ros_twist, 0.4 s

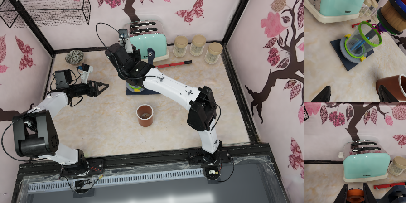R 438 32 330, 96 -5 -29, -4 -100 5, 23. L 370 190 152, 44 -78 -44, -57 -62 54, 65. Camera -133 -28 915, 45 -3 -89, -8 -100 -1

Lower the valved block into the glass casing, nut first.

right_twist: {linear: {x: 0.000, y: -0.009, z: -0.006}, angular: {x: -0.02, y: 0.02, z: 0.00}}
right_gripper: {position: 0.000}
left_twist: {linear: {x: 0.047, y: -0.064, z: -0.028}, angular: {x: -0.30, y: -0.17, z: -0.26}}
left_gripper: {position: 0.066}
